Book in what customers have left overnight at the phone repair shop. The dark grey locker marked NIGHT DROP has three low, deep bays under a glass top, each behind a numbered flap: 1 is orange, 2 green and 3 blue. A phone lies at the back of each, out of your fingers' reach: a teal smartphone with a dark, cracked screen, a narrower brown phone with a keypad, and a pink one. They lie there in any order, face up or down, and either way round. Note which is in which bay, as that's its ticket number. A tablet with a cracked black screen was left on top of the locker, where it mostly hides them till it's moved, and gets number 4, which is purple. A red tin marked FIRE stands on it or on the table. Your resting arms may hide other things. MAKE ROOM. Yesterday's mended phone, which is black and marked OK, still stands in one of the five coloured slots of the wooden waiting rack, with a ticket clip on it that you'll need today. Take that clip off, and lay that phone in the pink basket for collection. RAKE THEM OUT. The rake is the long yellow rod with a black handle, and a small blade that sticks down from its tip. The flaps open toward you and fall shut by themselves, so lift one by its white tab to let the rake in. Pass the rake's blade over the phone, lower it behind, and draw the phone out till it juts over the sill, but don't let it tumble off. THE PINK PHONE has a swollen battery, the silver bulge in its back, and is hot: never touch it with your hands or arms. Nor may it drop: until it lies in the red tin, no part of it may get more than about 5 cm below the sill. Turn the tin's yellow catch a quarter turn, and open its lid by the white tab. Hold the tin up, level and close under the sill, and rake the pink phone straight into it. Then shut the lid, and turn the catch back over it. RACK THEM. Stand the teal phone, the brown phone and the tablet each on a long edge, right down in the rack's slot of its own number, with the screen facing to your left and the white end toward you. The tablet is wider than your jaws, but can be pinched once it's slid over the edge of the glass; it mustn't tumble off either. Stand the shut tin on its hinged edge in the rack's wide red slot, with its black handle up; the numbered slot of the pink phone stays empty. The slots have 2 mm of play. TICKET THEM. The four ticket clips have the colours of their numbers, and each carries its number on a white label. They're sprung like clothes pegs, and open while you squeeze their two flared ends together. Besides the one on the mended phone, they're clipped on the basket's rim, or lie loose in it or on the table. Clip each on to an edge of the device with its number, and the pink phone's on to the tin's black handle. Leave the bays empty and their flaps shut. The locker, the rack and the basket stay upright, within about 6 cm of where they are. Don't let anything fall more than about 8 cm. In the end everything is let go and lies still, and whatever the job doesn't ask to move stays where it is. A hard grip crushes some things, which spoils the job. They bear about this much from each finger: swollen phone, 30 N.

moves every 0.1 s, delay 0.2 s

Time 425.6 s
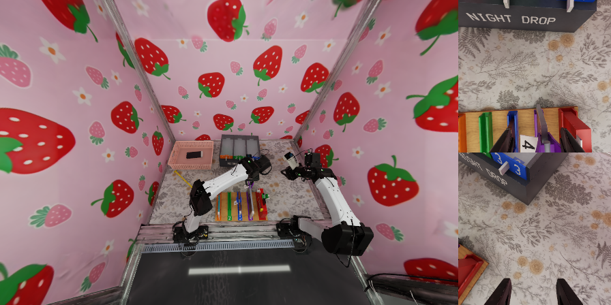C551 R590674359466577555586501552045 L531676353507592538600495494046

L467494500499514495500
L465486497502513493500
L465482499504512491500
L466485499505512492500
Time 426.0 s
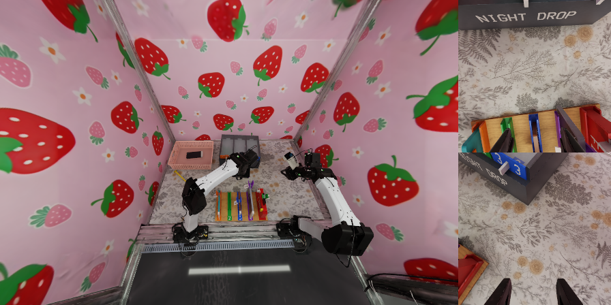C551 R590674359466577555586501552045 L518679356510594532599494485046

L466489500506512492500
L467491500507512493500
L467491500507512493500
L467489501509513493500
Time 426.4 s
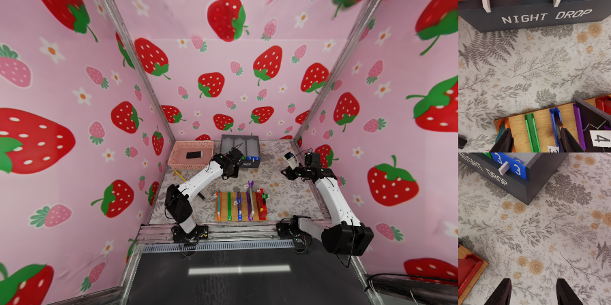C551 R590674359466577555586501552045 L503677355516593532597490479046

L467490501510513494500
L467491500511513495500
L468490500512513495500
L467490501512513495500
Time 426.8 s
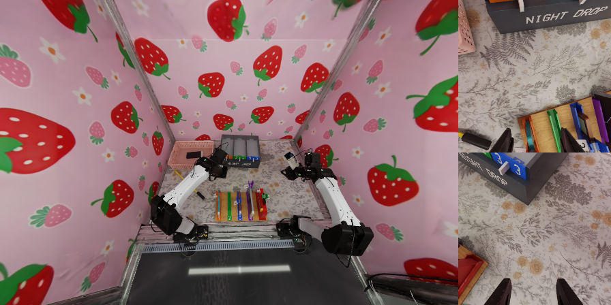C551 R590674359466577555586501552045 L488676355521591536596489473046

L467490502513513496500
L468491502514514497500
L469492501515514498500
L472492501515514499500
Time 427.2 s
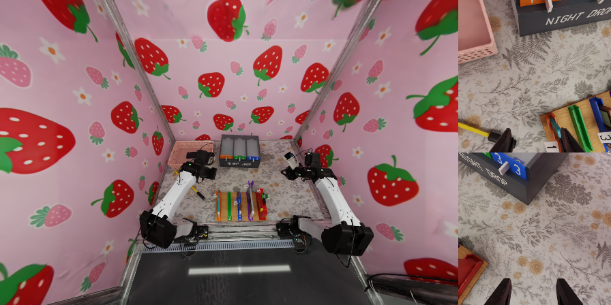C551 R590674359466577555586501552045 L473675355524587542594490468046

L484491502513513499500
L489491503513513499500
L491492503512511499500
L489493502511510499500
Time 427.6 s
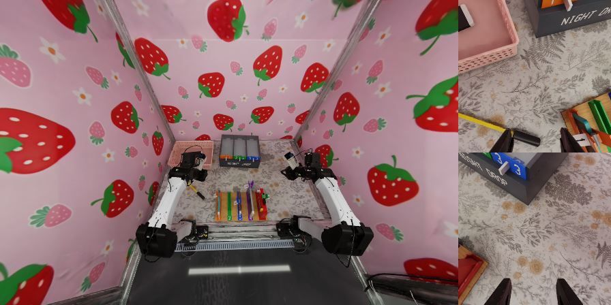C551 R590674359466577555586501552045 L463675354526584547592493461046

L491492503511509499500
L495492503511509499500
L498493502510508499500
L500493502509507499500
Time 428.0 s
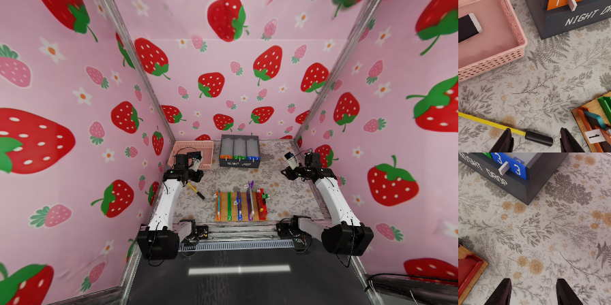C551 R590674359466577555586501552045 L456675354527582551591496458046

L499492503509506499500
L499493503509506499500
L498493503508506499500
L502493503508505499500
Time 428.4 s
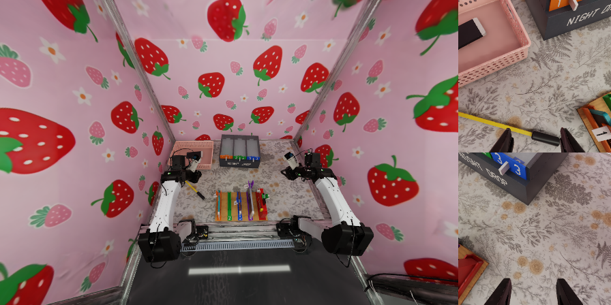C551 R590674359466577555586501552045 L454675354528580553590498456046

L504493503507505498500
L507493503506505498500
L506493503506504498500
L506493503506504498500
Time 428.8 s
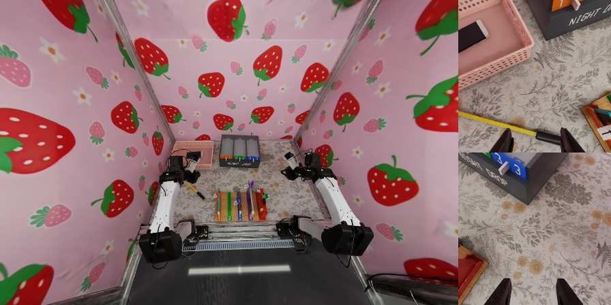C551 R590674359466577555586501552045 L453674354528580553589499454046

L506493503506504498500
L505494502505503499500
L503496501503502499500
L502498501
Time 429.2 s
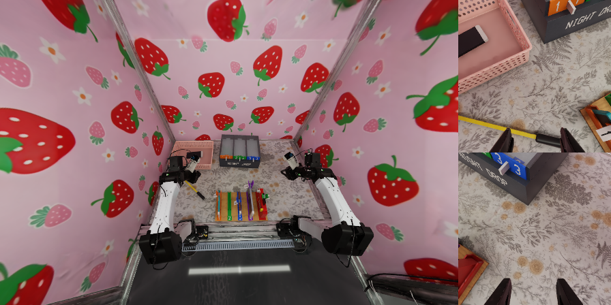C551 R590674359466577555586501552045 L454673354530577555588500452046

hold
hold
hold
hold
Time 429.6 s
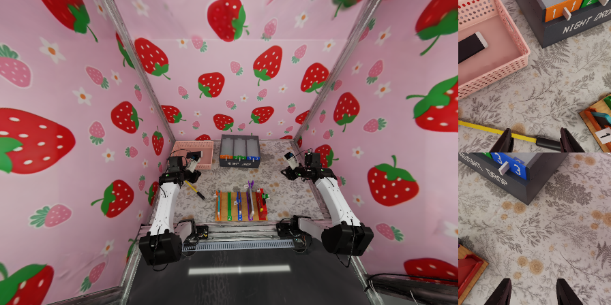C551 R590674359466577555586501552045 L454672355531576557587500451046

hold
hold
hold
hold
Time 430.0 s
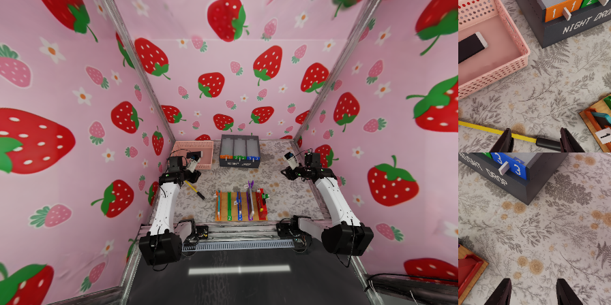C551 R590674359466577555586501552045 L454672355531576557587500451046

hold
hold
hold
hold
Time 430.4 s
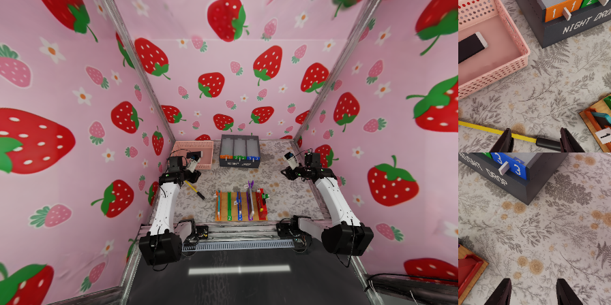C551 R590674359466577555586501552045 L454672355531576557587500451046

hold
hold
hold
hold
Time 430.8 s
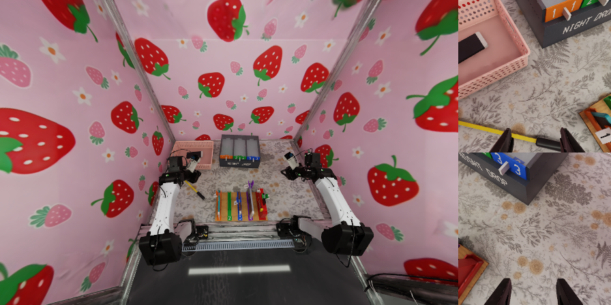C551 R590674359466577555586501552045 L454672355531576557587500451046

done
